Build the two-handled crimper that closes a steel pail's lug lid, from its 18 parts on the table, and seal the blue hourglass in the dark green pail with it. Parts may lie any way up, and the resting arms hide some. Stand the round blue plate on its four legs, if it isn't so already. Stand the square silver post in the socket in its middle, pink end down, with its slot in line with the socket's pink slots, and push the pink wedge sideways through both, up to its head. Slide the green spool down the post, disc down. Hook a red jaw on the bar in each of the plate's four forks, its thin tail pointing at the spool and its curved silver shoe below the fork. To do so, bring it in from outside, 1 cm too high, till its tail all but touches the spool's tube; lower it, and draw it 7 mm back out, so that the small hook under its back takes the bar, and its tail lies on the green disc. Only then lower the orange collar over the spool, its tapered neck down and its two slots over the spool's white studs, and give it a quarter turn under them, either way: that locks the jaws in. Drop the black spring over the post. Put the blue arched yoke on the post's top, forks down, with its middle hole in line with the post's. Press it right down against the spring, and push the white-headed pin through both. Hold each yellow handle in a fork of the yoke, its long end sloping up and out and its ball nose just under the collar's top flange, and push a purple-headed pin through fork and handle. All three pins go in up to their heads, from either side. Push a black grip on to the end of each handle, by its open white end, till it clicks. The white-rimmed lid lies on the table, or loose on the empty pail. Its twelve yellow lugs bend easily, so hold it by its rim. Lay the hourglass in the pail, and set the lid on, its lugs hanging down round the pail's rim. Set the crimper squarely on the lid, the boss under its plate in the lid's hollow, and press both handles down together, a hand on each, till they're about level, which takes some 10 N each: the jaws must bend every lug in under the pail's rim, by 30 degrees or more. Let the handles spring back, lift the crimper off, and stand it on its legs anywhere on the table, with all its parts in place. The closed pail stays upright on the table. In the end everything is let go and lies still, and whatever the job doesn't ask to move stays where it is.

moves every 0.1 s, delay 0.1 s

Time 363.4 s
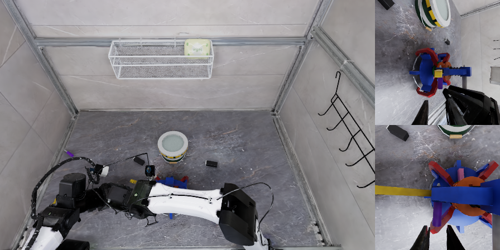C550 R472692327503586550600496499023 L448685331574548547555416498021

R500475494501502505500 L500492501
R499475496501502505500 L500494501
R499477498501502506500 L500497500
R500480499501502505500
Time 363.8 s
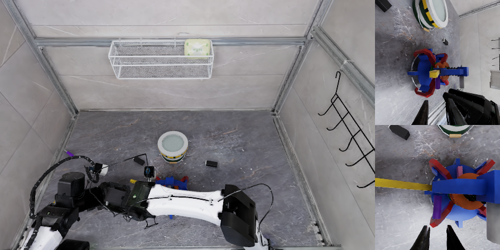C550 R472690325504587550600496499023 L448684332574547547555416497021

R500482499501501505500
R500482500501501505500
R499482500501501505500
R499484500501501505500
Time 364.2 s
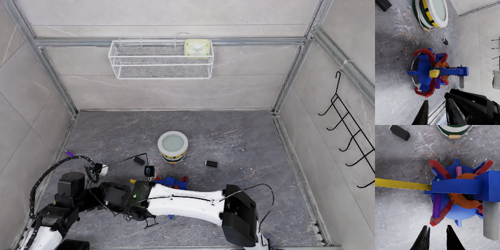C550 R473688325503587550600497499023 L448683331575547547555416497021

R498490500500501503500
R499497500
hold
R500504499
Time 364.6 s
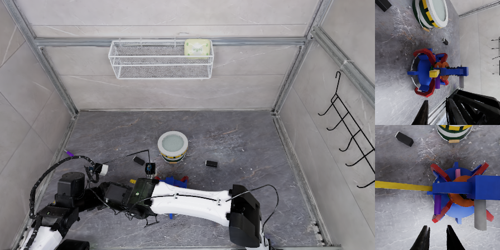C550 R472684325500586551600501498022 L448683331575547547555416497021

R500504500
R500504500
R500504500
R500504500
R500504499
R500503499
R500504500
R501489500 L486505503499502505500
R501473500 L472510505499504510500
R501462500 L464514505499506514500
R515464505500499502500 L465521498497510516500
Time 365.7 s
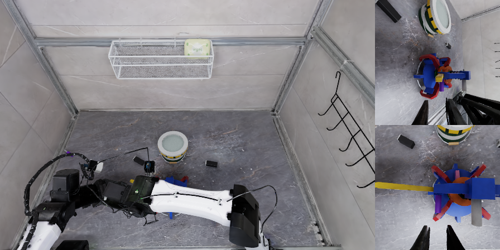C550 R472679325499586551600502498022 L441683335570551550559420498021

R530475508500499501500 L467522493497514517500
R538481510500498501500 L468520492498514516500
R541479515500498505500 L468519492498514516500
R540481516501497508500 L467521491498514516500
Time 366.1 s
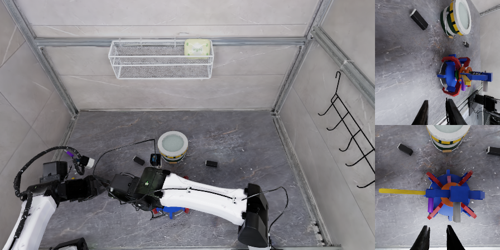C550 R479672327499586551600502498022 L428688338564563544572430497021

R538487516501496509500 L466521492497513517500
R534490516501495510500 L464522493497512517500
R531491517502494511500 L463521493496512518500
R529491517502494511500 L463521494496511517500
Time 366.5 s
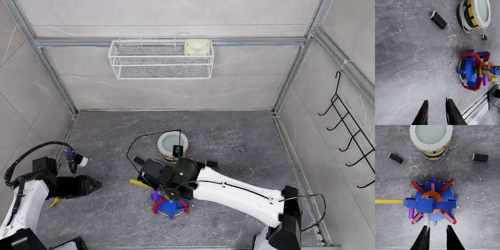C550 R494669333494586551600508498022 L416692339556573539582443491021

R529489518502494511500 L463521495495511517500
R529489518502493512500 L462522495495510517500
R529490517503493511500 L463521495494510517500
R529490516503492511500 L462521495494509517500
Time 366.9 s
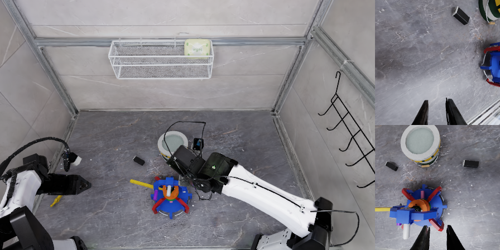C550 R508667339487585551599516498022 L403697341544583534590458485021

R527489516503491511500 L461521496494509517500
R526490516503491511500 L460521497494508517500
R526490516504491511500 L459521498495508517504
R526490516504490511500 L458520499495508517500
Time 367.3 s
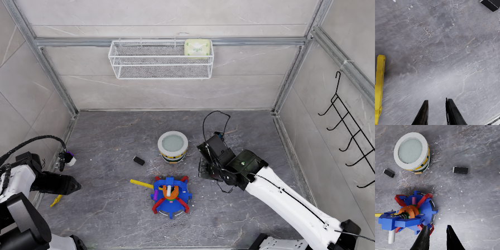C550 R522666344481584551597524498022 L390701342532590529594474480021

R525490516505490511500 L459520499495508517500
R525489516505489511500 L458520500495508517500
R524489515506488511500 L458521500495508517500
R522488515506488511500 L460520500495507516500
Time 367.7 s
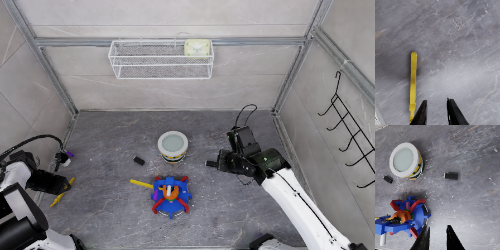C550 R535665350475582551595531497022 L377706344517595526596490473024

R510489510507488509500 L471516498495506512500
R505489508507488508500 L484511497496504507500
R504490508507489507500 L493508495497502503500
R507490509506491507500 L498507494497501501500
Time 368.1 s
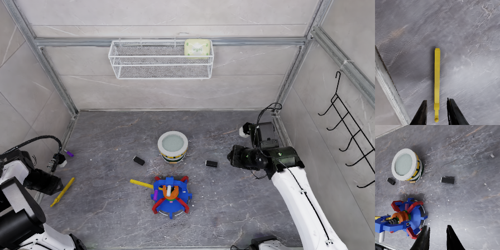C550 R543664353467580551593538501022 L369708345507597524595501469024

R507491510506493506500 L500507494496500500500
R503490508506493505500 L501507493496500499500
R501488507506493504500 L502507493496500498500
R501488507506494504500 L503507494496500498500
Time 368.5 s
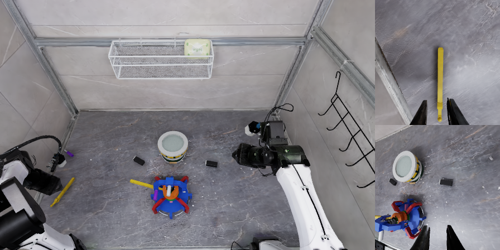C550 R547664355463578550591541503022 L368708345505597524595503468024

R502488507506494504500 L503506494497500498500
R503488507506495504500 L503504495
R502488506505495504500 L503502496
R499488505505495503500 L503502497
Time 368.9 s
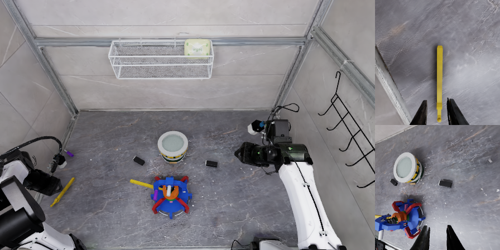C550 R550664356461577550590543504022 L368709344506597522595501468024

R497489504505495503500 L502502497
R496489503505496503500 L502502498
R496490503505496503500 L501502498
R496489503505497502500 L501502499
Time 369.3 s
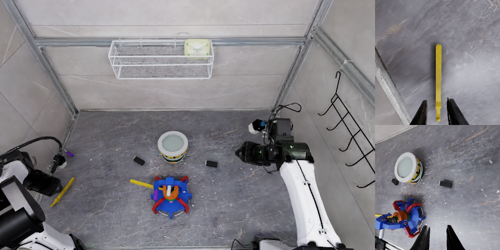C550 R550664357460577550590543505022 L368710344507597522595501468024

R496490504505497502500
R497491503505498502500
R498493503504498502500
R499494503504499501500
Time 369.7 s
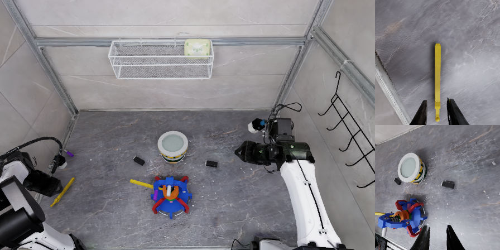C550 R549662357457575550589545508022 L368710343507597521595500468024

R500495502503499500500
R500497502
R500498501
R500498500
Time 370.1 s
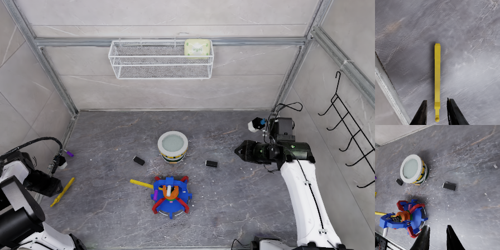C550 R549662358456574551589545510022 L368710343507598521595500468024

hold
hold
hold
hold
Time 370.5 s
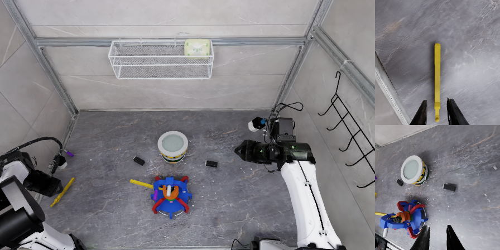C550 R549661358456574552589545510022 L368710343507598521595500468024

hold
L501508502
L501515503
L502519505
L501516507
L499510509
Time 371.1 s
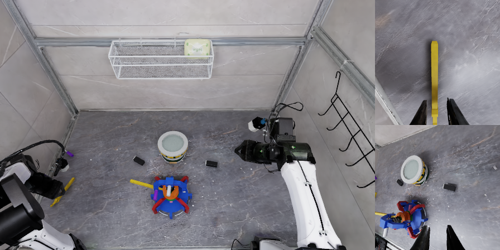C550 R549661358456574552589545511022 L369714342508598519595498468024

L498507509503500502500
L499507508
L500508507
L501508507
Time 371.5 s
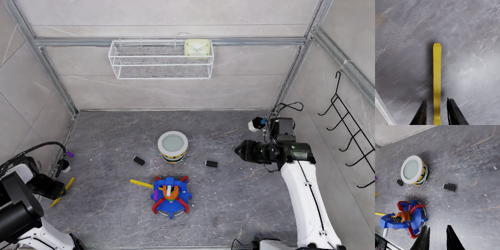C550 R549661358456574552589545511022 L368718343508598520595499468024

L501508508
L501505507
L501502506
L501500505
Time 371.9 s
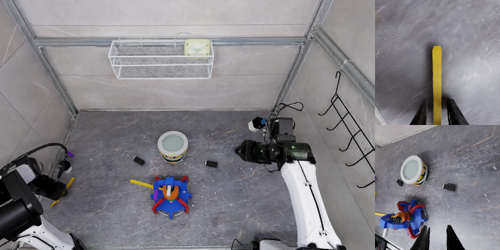C550 R549661358457574552589545510022 L369721344508598520594500467024

L501500505
L501500505
L501500505
L501500505
L501500505
L501500505
L500500505
L501500505
L501500505
L501500505
L501500505
L501500505502500500495
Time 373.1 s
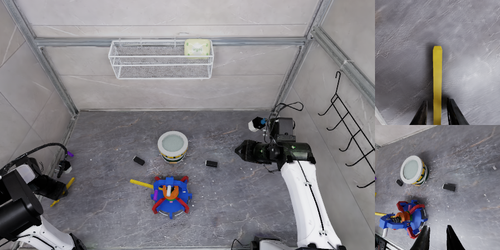C550 R549661358457574552589545510022 L369721344508598521595499468024

L501500505502500500495
L501500504501500500495
L502500503501500500495
L501500503501500500495
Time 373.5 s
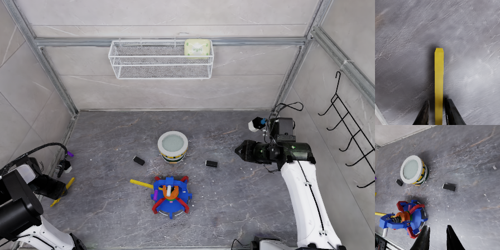C550 R549661358457574552589545510022 L369721345507597521595500468018

L500500501500500500495
L500500501500500500495
L500500500500500500495
L500500500500500500495
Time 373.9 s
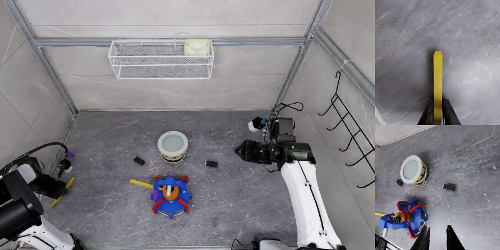C550 R549661358457574552589545510022 L369721345507597522595501468010

L499500499500500500495
L500500499500500500495
L500500499500500499495
L500500499500500499507
hold
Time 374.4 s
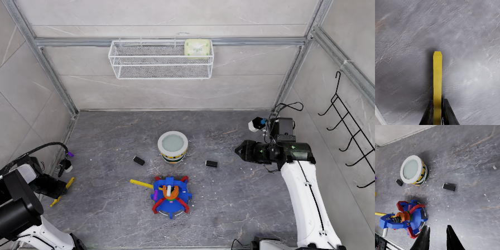C550 R549661358457574552589545510022 L369721346507597522595501468008

hold
hold
R486505500498499505500 L502489499500500499490
R472510499496497510500 L503479499
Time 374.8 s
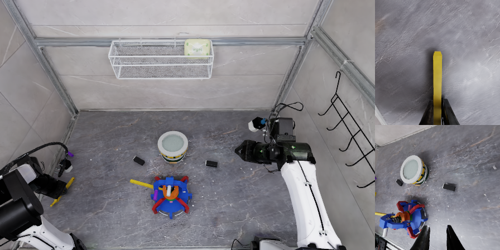C550 R549661358457574552589545510022 L369721346507597522595501468009

R463514499494496514500 L503471500
R458518500493496516500 L514467503502504499493
R456518501493496517500 L526465505504507499493
R456518503493496518500 L536468506505510498493
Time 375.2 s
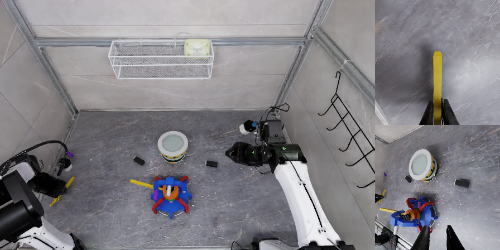C550 R539665356447572546583555510022 L371717345510597521594498466008

R456517503493496519500 L542471504505511496493
R456516503493496519500 L543475502505510495493
R455514503494496519500 L544478500504510495493
R454513503494496519500 L545479499504510494493
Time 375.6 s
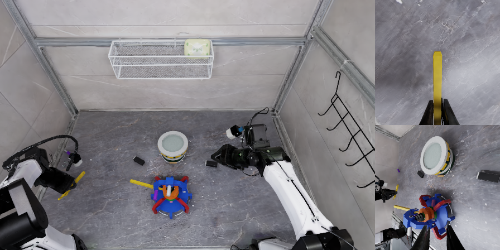C550 R526671356435566537573568508022 L384710348517596524589496454008

R454513503495496519500 L545478500504509494493
R455512503495496519500 L544478500504509494493
R455512503495496519504 L544478500504509495493
R455510503495496519500 L544479500504509494493
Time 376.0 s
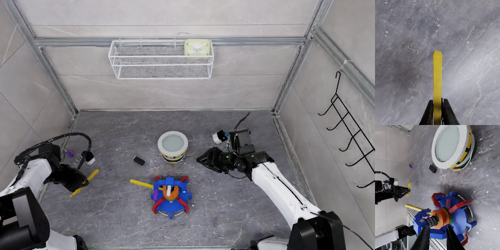C550 R512676355424557530561579505023 L399705349525594524582492443009

R455510502495495520500 L543479499504509494493
R469505502497497515500 L543478500504508494493
R482499502500498510500 L543478501504508494493
R492494502502499507500 L543476502505508494493
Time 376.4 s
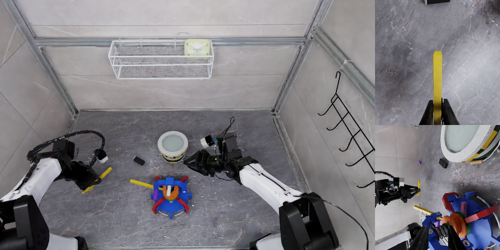C550 R501681356415548523549587500026 L413701349534591522573489433009

R495496500502498504500 L542475504506508494493
R496500498501498503500 L541472506507508494493
R497502497 L541470508508508494493
R498503497 L541469509508508494493
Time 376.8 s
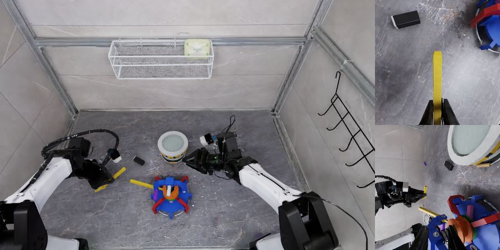C550 R500679357414544524546589502026 L428698349542589518564486424009

R499504497 L542469509508508494493
R499503498 L542470510509508493492
R499502499 L542471511509509493493
R500502500 L543472512508509493493
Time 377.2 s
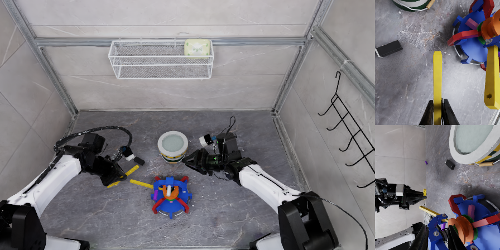C550 R499679356413543524545589503026 L441693349548586516554485417009

R500502500 L543473513508509493492
L544474512507509492493
L544475511507508492493
L544473512508509492493
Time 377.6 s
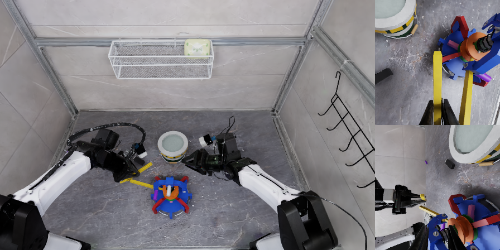C550 R499679356413543523545589503026 L453688351554583513544486411009

L546475512508509492492
L546477513508508492492
L544480512507507492492
L532483511506505494493
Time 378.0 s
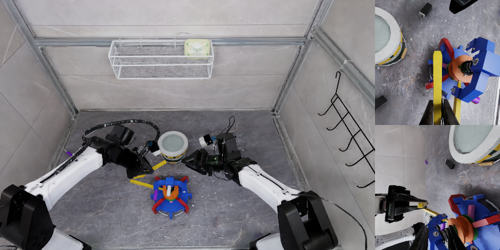C550 R499679356413543523545589503026 L469685352561579509531486406009

L525490512506502495493
L520495512506500496492
L519498511506500496492
L518500510505500497492
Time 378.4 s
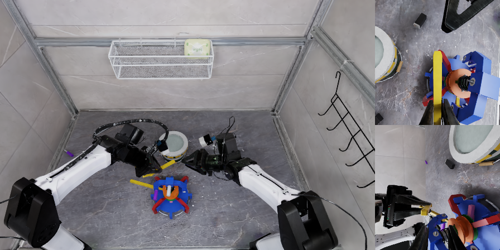C550 R499679356413543523545589503026 L476685353563577507527487405009

L514501509505499498493
L511501508504499498493
L510501508504498498493
L509501508504498499492
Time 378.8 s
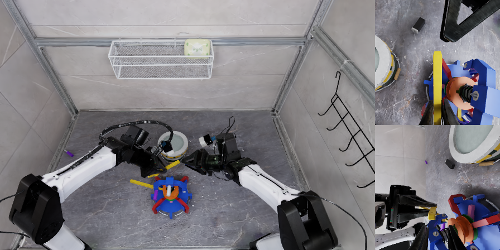C550 R499679356413543523545589503026 L480687354565576507526487404009

L509502508504499499492
L508502508504499499492
L505500508504498500492
L503498507504498500492
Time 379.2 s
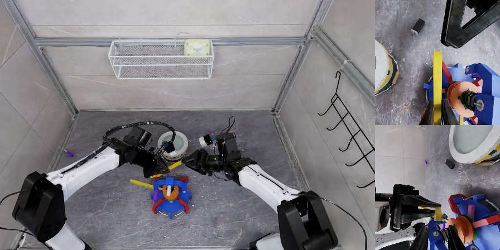C550 R499679356413543523545589503026 L482688354565575507526487404009

L502496507504498500492
L502496507504499500492
L502497507504499500492
L502497506504499500492
L502496506504499500492
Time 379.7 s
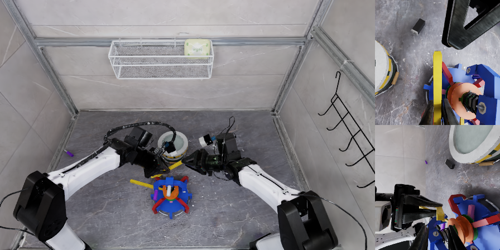C550 R499679356413543523545589503026 L483689355565575507526487404009

L501496504503499500492
L500497503
L500497502
L500497501
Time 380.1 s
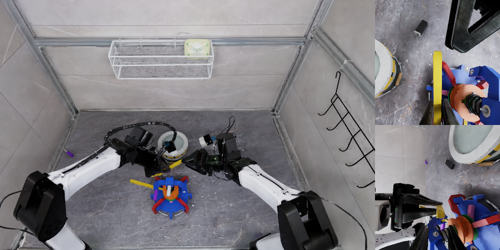C550 R499679356413543523545589502026 L483689356565576510527489404009

L500497500
L500497500
L500497500
L500497500
L500497500
L500497500
L500497500
L500497500
L500497500
R493504502 L500498500
R487507503 L500498500
R484508505 L500498500
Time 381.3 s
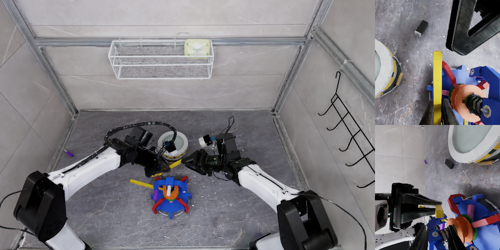C550 R498681356413544522546589502026 L483689356565576510527490404009

R486504507501501502500 L500498500
R490499508502502503500 L500498500
R491497508502502503500 L500498500
R491496508502502503500 L500498500
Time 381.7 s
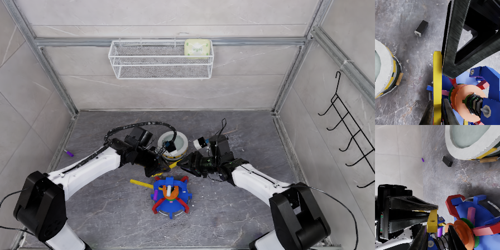C550 R494684356413545521546589501026 L483688356565576510527490404009

R491497507502502503500
R491497508502502503500
R491497507502501503500
R493496507
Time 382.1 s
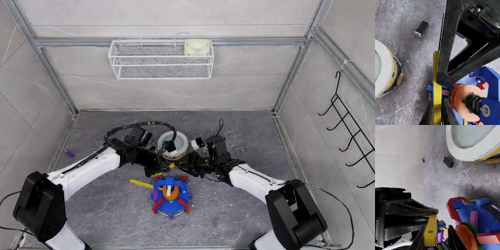C550 R492685357413544521545589501026 L483688356565575510527490404009

R496495506
R498494505
R498493505
R498494505
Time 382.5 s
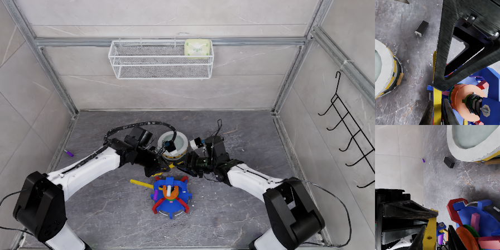C550 R491686357413544521545589501026 L483688356565576510527490404009

R498494505
R498494504
R499494503
R499495503
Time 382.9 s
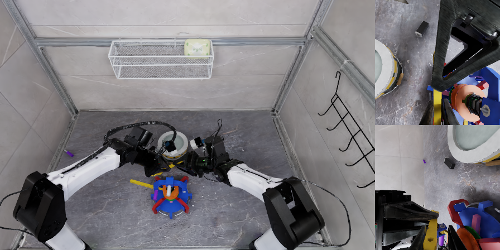C550 R491686357412543522544590501026 L483688356565575510527490404009

R499496502
R499496502
R499497502
R500497501
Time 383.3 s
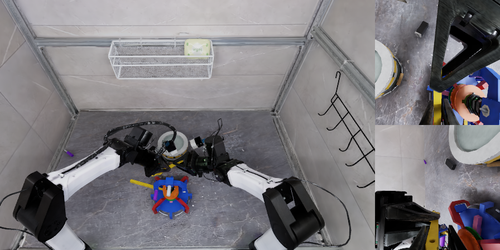C550 R491685358412542522544590501026 L483688356565575510527490404009

R500498501
hold
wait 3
R500500500500500499495
R500500500500500499495
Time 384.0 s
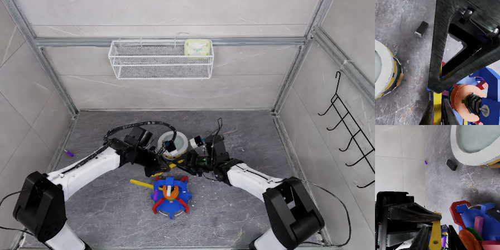C550 R490684358412542523543590502025 L483688356565575510527490404009

R500500499500500499495
R501502498499500499495
R501503498499500499495
R501502498499500499495
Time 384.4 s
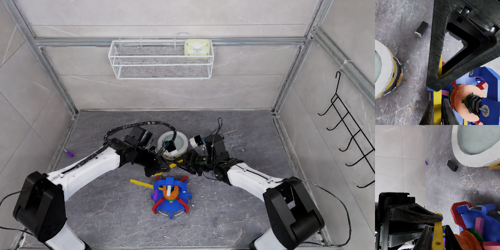C550 R490684359412542523544590502018 L483688356565575510527490404009

R500502498499500500495
R500501499500500500495
R500501499500500500495
R501501499500500500495
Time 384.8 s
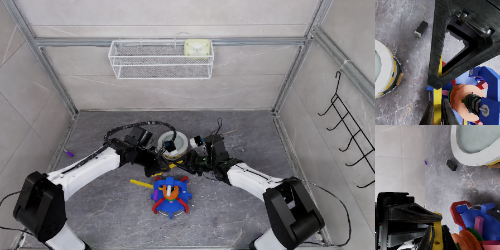C550 R490684358412542523544590502012 L483688356565575510527490404009

R501501499500500500495
R501501499500500500495
R501501499500500500507
hold
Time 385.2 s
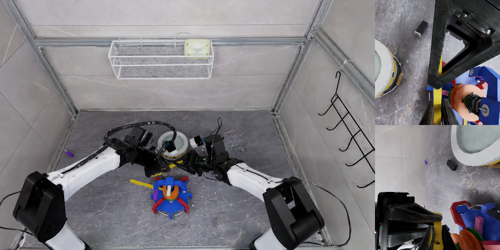C550 R490684358412542523544590502011 L483688356565575510527490404009

hold
hold
hold
R501501499500500500490 L500500500501500499514
L500500500501500499514
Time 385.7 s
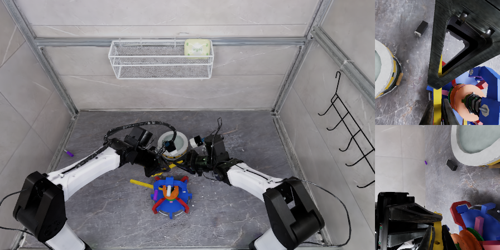C550 R490684358412542523544590502011 L483688356565575510527490404009

L500500500501500500511
R499497501 L500502499
R499496502 L499505498
R499496502 L499505498
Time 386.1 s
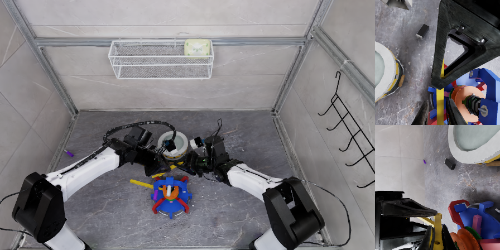C550 R491685358412543522544590501011 L483687356566574511527491404021

R499496502 L489494497
R499496501 L480483495
R499481501 L475485501499496502500
R499467502 L473489511500492503500
R500453502 L475496518500490504500
